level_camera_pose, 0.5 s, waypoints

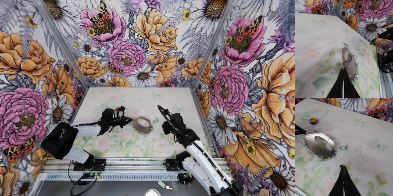R 118 708 372, -31 68 66, 90 -1 43, 2. L -131 768 434, 85 39 35, 50 -42 -75, 3. Camera 875, 0 76 65, 100 0 0
R529677343469568566590499543002 L467692358585539535550458425003

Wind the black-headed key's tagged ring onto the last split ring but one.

R521665345467571562588499548000 L477678354588510547547458422000
